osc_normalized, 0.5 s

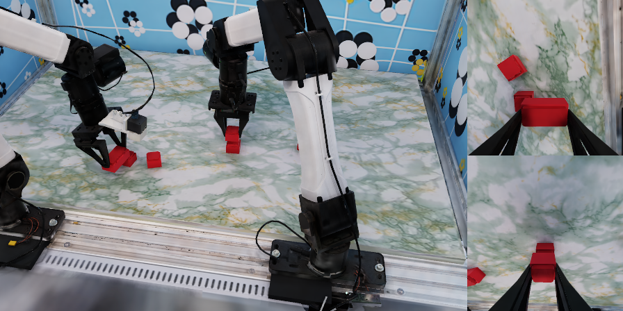R 315 -80 53, 0 0 -100, 6 -100 0, 30. L 190 163 51, -6 -27 -96, -98 19 1, 62. Camera -537 -229 687, 76 13 -63, 17 -98 0

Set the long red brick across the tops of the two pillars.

[-0.005, 0.002, 0.000, 0.000, 0.000, 0.000, 1.00, -0.001, -0.001, 0.000, 0.000, 0.000, 0.000, 0.54]
